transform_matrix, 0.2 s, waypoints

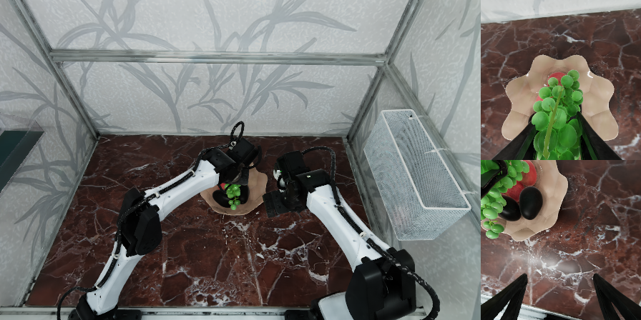R 302 -207 161, 31 11 -95, 25 -97 -2, 93. L 438 -54 132, 55 -5 -84, -9 -100 0, 47. Camera -113 -66 902, 63 -1 -78, 0 -100 1
right matrix: 0.917 0.254 0.309 0.302 0.232 -0.967 0.105 -0.207 0.326 -0.025 -0.945 0.161; gripper: 0.093
left matrix: 0.832 -0.093 0.546 0.438 -0.079 -0.996 -0.049 -0.054 0.548 -0.003 -0.836 0.132; gripper: 0.047

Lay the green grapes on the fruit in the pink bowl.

right matrix: 0.917 0.253 0.308 0.302 0.232 -0.967 0.105 -0.207 0.325 -0.025 -0.945 0.161; gripper: 0.094
left matrix: 0.836 -0.095 0.540 0.437 -0.085 -0.995 -0.044 -0.053 0.542 -0.009 -0.840 0.128; gripper: 0.041
